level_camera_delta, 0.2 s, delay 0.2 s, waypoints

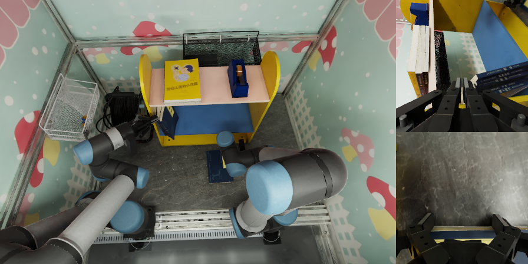R 203 1061 401, 27 96 1, 4 0 -100, 85. L -174 716 448, 71 27 65, -16 96 -23, 4. Camera 1075, 1 88 48, 100 -1 0

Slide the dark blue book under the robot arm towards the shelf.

R442500513500482500501 L500500500499500500499
